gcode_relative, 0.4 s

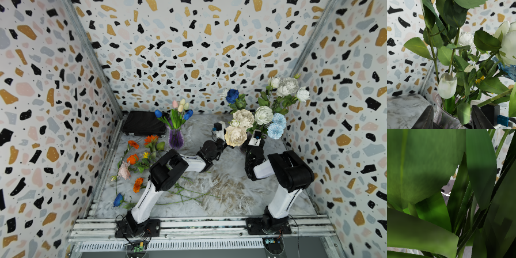R 429 -304 159, 95 -30 4, -31 -95 2, 71. L 386 -173 261, 59 -73 35, -79 -44 42, 38. Camera -130 61 881, 64 -2 -76, -2 -100 1

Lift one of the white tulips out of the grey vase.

T1 G91 G1 X0.0 Y0.0 Z0.0 A0.0 B0.0 C0.0 S66.0
T2 G91 G1 X0.0 Y0.0 Z-0.1 A-0.1 B0.0 C-0.1 S38.2
